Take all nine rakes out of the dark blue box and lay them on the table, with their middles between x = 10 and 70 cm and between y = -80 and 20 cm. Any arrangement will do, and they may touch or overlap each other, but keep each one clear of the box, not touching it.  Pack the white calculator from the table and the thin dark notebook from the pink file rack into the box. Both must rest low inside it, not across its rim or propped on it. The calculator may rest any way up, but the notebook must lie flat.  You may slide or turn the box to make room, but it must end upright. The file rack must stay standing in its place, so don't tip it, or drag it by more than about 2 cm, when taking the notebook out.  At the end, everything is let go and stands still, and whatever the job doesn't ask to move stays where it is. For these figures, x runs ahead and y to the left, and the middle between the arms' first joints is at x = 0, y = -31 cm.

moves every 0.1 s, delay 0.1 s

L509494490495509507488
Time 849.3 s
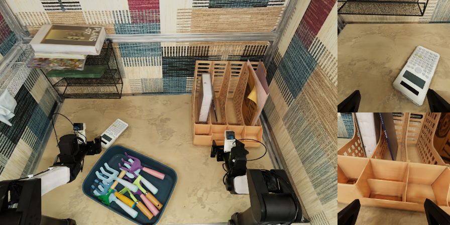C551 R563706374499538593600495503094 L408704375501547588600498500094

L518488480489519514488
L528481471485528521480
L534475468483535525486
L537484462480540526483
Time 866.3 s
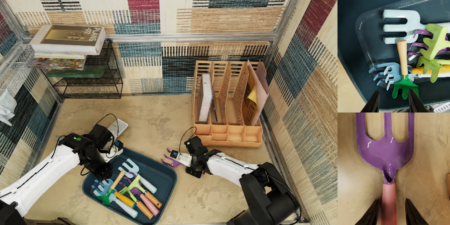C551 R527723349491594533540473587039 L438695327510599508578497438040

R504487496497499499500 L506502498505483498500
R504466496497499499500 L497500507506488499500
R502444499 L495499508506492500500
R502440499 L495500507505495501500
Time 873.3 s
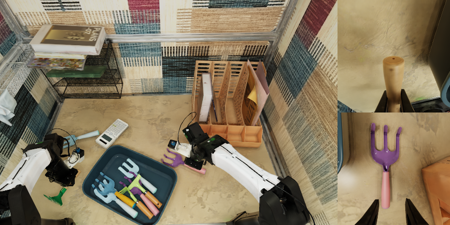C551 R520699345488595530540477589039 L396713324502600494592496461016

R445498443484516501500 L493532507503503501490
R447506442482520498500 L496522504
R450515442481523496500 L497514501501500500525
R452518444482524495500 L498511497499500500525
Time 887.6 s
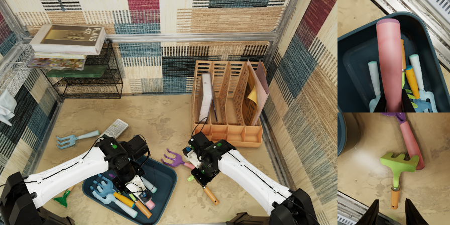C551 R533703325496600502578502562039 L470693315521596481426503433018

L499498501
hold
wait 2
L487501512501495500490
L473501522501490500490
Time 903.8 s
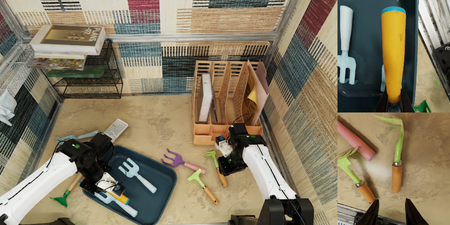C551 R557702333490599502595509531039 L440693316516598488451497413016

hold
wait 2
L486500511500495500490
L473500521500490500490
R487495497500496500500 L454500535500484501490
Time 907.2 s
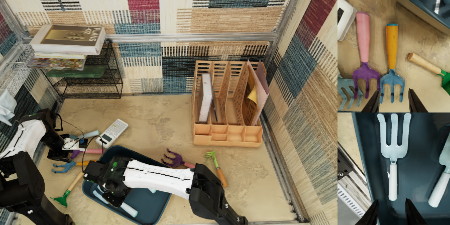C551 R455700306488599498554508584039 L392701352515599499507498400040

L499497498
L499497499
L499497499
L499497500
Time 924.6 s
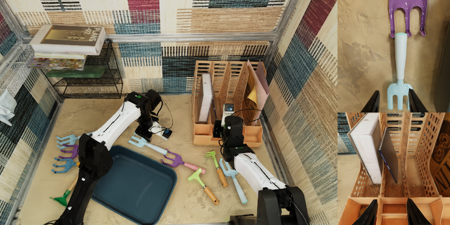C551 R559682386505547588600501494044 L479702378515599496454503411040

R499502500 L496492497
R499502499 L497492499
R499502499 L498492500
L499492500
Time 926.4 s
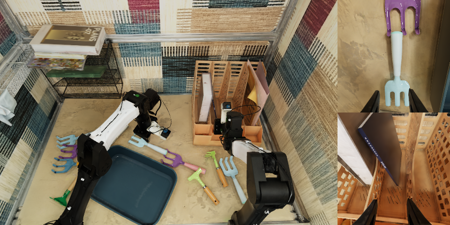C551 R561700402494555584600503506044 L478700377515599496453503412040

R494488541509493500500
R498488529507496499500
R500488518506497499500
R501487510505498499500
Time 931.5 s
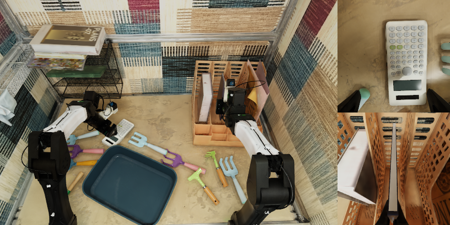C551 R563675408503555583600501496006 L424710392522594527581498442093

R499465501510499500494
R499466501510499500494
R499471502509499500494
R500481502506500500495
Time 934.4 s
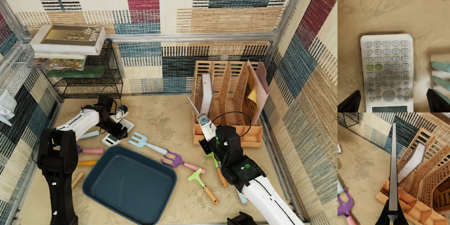C551 R529663358478546586579457543006 L435719394522594527581498441093

R454522464500476457494 L498523505
R454520466501476457494 L497519504
R455515468503476457495 L497516504
R456512469504475458495 L497516503
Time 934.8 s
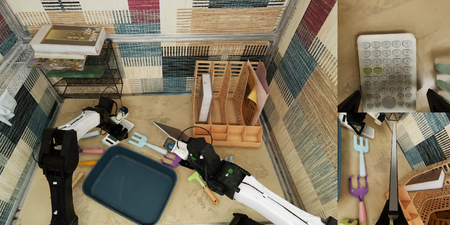C551 R509669345470555578539432563006 L435720394523593528581498441093

R458512470504475458494 L497516503
R459513471504474457494 L497516502
R459514470504474457494 L497514501498498501467
R460515469504473456494 L498508501499498501467
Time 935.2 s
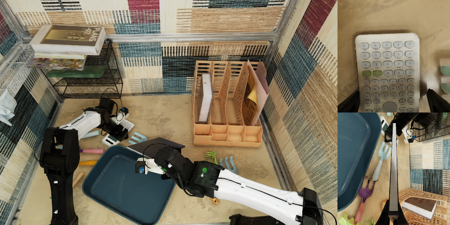C551 R489670335467563570493424564006 L435723395521594528582499442078

R462517469504472456495 L499503500499499500482
R465519470505471455494 L500503499499500500484
R473523474505472455495 L500503499499500500484
R480527478505472455494 L500503499499500500484
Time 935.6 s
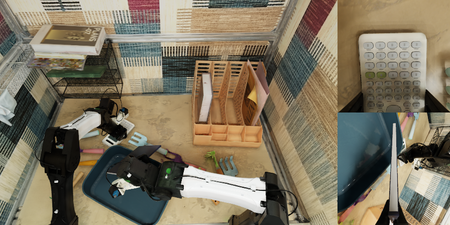C551 R472671327468570564454430554006 L435723395521594528582499443078

R489543484504481465494 L500504499
R494557489502489474495 L500504499
R503563494501495482494 L500492499
R505562499501498487495 L500480499
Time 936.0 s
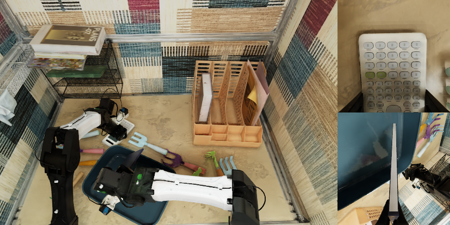C551 R462681322474576560428443540006 L435723395521594528582499443078

R508551501502499491494 L500468499
R508540502502500493494 L500456498
R510532499499500492522 L501442499
R512530496497499489522 L502432497503500499490
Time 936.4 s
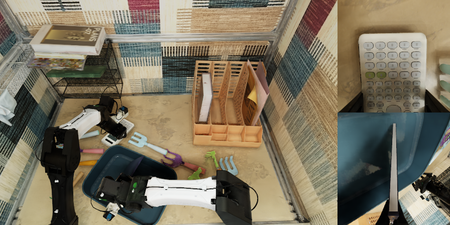C551 R461695322476577560426446539010 L435719394521595524582496443078

R520535493488494489525 L503428494504500499490
R528542490479490489509 L504427492504500499490
R533547488472486490513 L503437493505501499490
R536543489469485492509 L502448495506501499490
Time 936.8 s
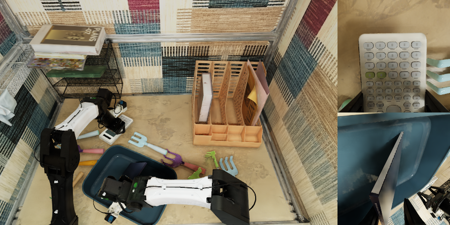C551 R463705321475585547421454542039 L435708394520595522583495444078

R531533485471485497505 L501460495506501499490
R526528481473485500500 L502465496506501499490
R524528478475486501500 L503465499507501499490
R523528479476487501500 L503465500507501499490
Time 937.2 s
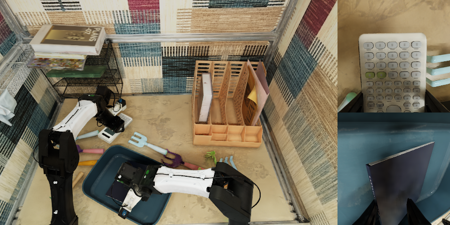C551 R469714320470593522418463543044 L434706393520596521583495444078

R525520479481491498500 L502467501507501499490
R527513478485493494500 L502473502506501499490
R531510476487495489500 L502483503505501500490
R535509476488496486500 L502494502
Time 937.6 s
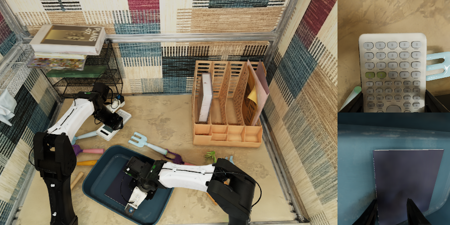C551 R470717319465593511417464542044 L435697393521594527583498444078

R535493478490498486500 L501502500
R531475481491498488500 L500504501
R532448484493499490500 L499504501
R536433484493499491500 L499504501
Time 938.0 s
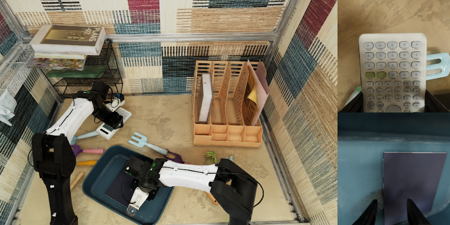C551 R471709318467594508416467542044 L435697393521594527582498444078

R565442479492499489500 L500504501
R592459474491499486500 L500504501
R613484471490498483500 L500504501
R617500469489498483500 L500504501
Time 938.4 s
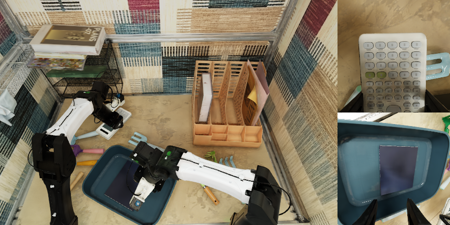C551 R481688317462592511418461542044 L435697393521594527583498444078

R604517469488497483500 L500504501
R589526469488496485500 L500504501
R561526471488495486500 L500504500
R540522473488495488500 L500504500
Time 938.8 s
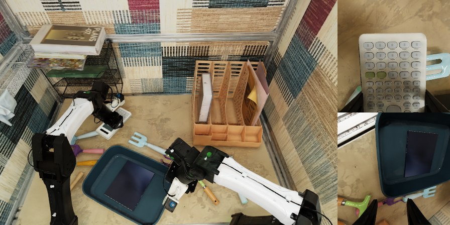C551 R509687315467594512417466543044 L435697393521594528583498444078

R525517475489496489500 L500504499
R522516476489497490500 L500504499
R522517477489498490500 L500504499
R522516477489498490500 L500504499
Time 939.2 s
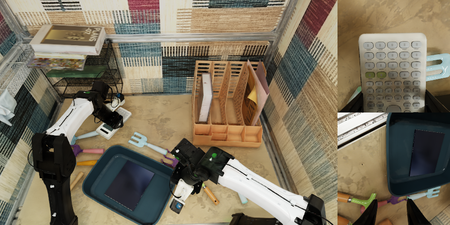C551 R510688314468594510415467542044 L435697393521594528582499443078

R521514479490499491500 L500503499
R517508484492499492500 L500503499
R514505488494500494500 L500503499
R510503492496500496500 L500502499
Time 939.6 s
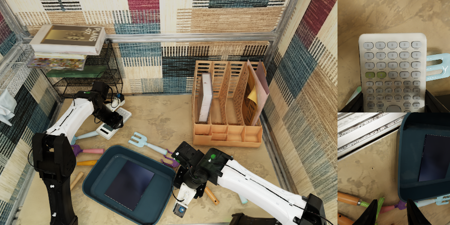C551 R513690310473596504413474542044 L435697393521594528582498443078

R506502495497500497500
R503501497
hold
hold
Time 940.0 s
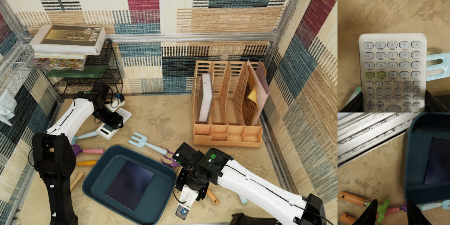C551 R516691308476597501412478543044 L435697393521594527582498443078

R499500502
R498500502
R498500502
hold
L502498484500496500490
L504496468500491500490
L506489444500488499490
L509471435505485499490
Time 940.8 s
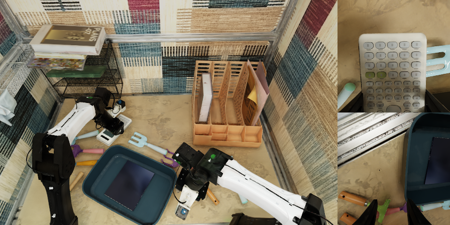C551 R516691308476597500412478543044 L436704381518596519584495447078

L509464433510488498490
L509469433510490498490
L507481431508492498490
L507489430506493498490
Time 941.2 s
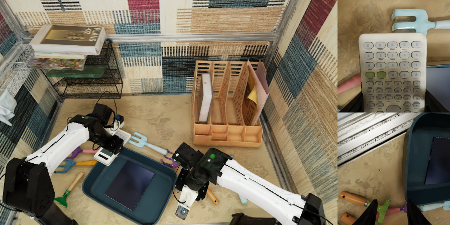C551 R516691308476597500412479543044 L439697355517595525587497451078

L504511439505494498490
L501530450505494498490
L497547476504494499490
L496552498505494499490
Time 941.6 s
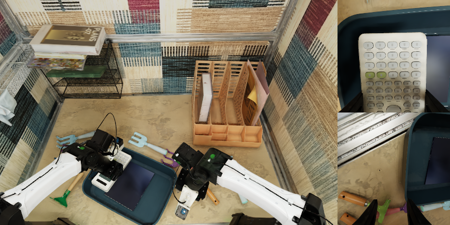C551 R516691308476597500412479543044 L440708332516596523587497451078

L499539515508495497490
L502528520510496496490
L503513520510496496490
L503507517508497497490
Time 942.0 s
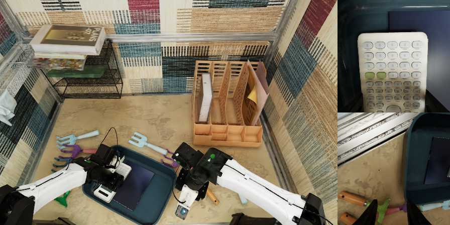C551 R515691308476597500412478543044 L439720332516596525588498453078

L501503511504497498516
L500503509503497499516
L499503508503497499513
L498503503501497500500
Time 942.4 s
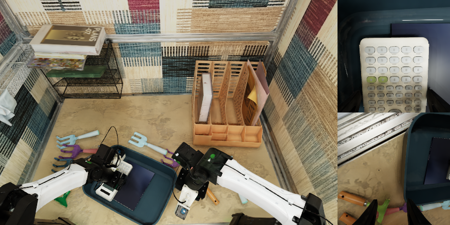C551 R515691308476597501412478543044 L440721335518594529588498453092

L497503501
L496503500
L497489500
L498474499
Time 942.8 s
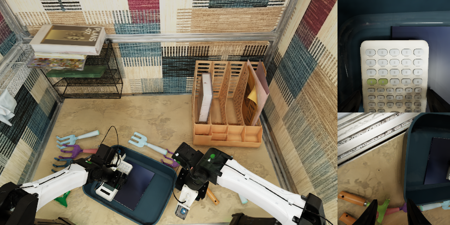C551 R515691308476597501412478543044 L440721336518594529589498454092

L500450498
L503427498
L497419483
L487425462
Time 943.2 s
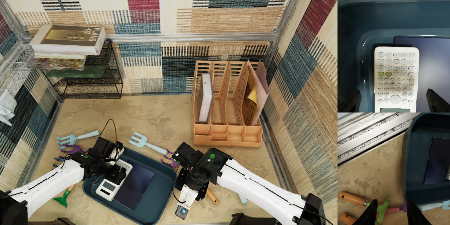C551 R515691308476597501412478543044 L442704339518592534590499456092

L472450436495500502500
L464467423493500503500
L465488427493500503500
L469504435493501504500
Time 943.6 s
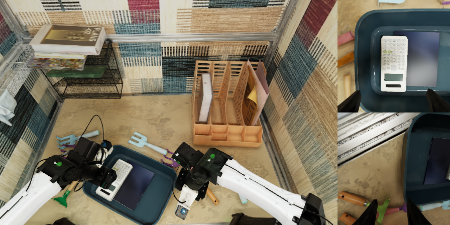C551 R515691308476597501412478543044 L434689322520591537590498456092

L479511455492501504500
L488507473494501503500
L495501487496500502500
L497499492
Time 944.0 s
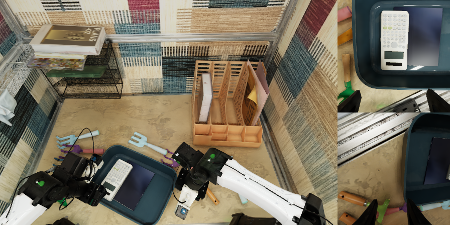C551 R515691308476597501412478543044 L429691313518593532590498456092

L497499493
L497498493
L498498495
L499497497
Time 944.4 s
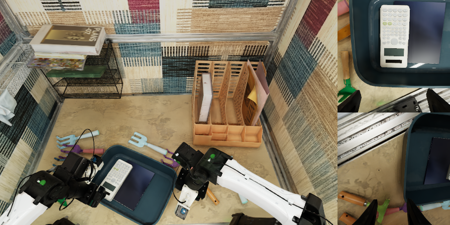C551 R515691308476597501412478543044 L429692311516594529590498456092

L500497499
L501496500
L501496501
L501497502
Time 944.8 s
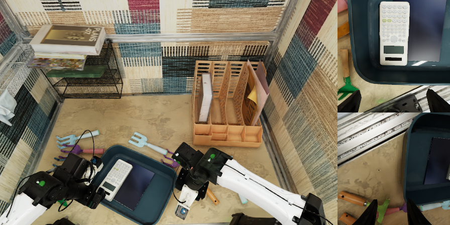C551 R515691308476597501412478543044 L429692310516594529590498456092

L501497502
L501498502
L501498502
hold
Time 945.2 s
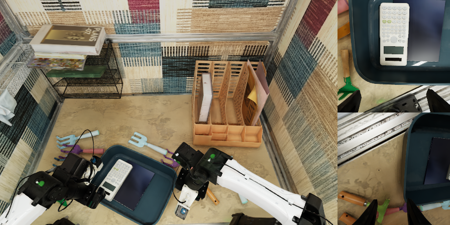C551 R515691308476597501412478543044 L429691311516594529590498456092

hold
hold
hold
hold
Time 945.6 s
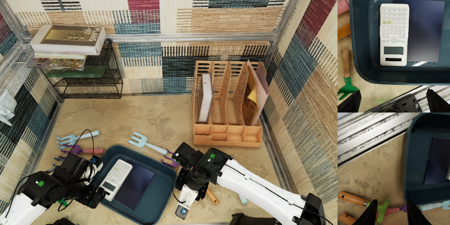C551 R515691308476597501412478543044 L429691311516594530590498456092

hold
hold
hold
hold
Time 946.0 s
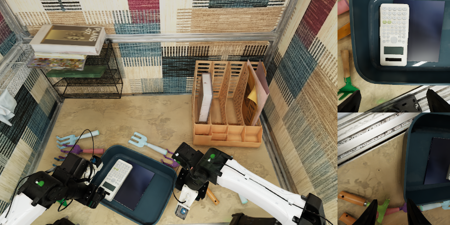C551 R515691308476597501412478543044 L429691311516594530590498456092

hold
hold
hold
hold
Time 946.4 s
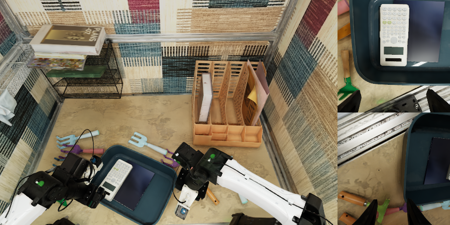C551 R515691308476597501412478543044 L429691311516594530590498456092

done
